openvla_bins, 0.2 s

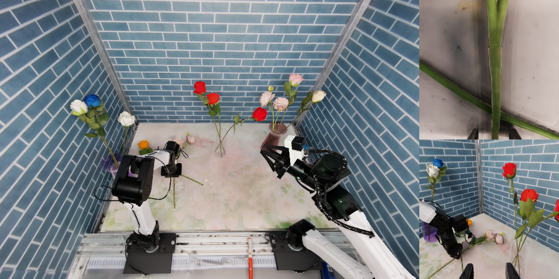R 199 38 601, -75 -51 42, 66 -56 49, 28. L -199 200 960, -2 52 85, 100 -3 4, 26. Camera 876, 1 -65 -76

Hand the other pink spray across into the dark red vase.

125 126 127 120 117 129 76 128 127 126 128 129 129 0
